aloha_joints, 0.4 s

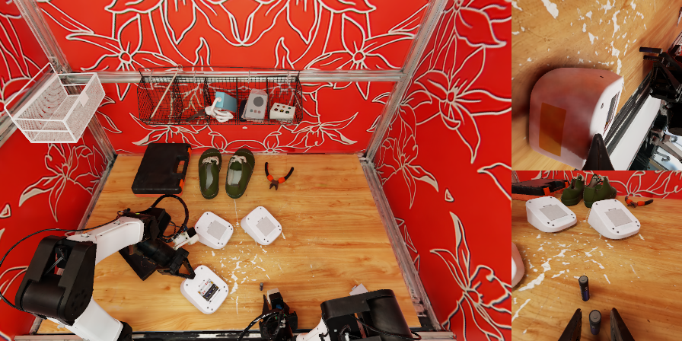R joints 98 96 16 12 71 66, 134 -89 39, 93 23 -30, 25 -97 1, 25. L joints -11 94 50 -57 44 15, 192 146 67, -27 -66 -70, -25 -65 71, 0. Camera -110 -45 873, 67 0 -75, 0 -100 0
[-0.192, 1.641, 0.866, -0.998, 0.766, 0.263, 0.00, 1.705, 1.676, 0.277, 0.217, 1.235, 1.154, 0.26]

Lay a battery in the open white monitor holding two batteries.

[-0.193, 1.651, 0.853, -0.984, 0.722, 0.263, 0.00, 1.707, 1.697, 0.277, 0.231, 1.232, 1.167, 0.27]
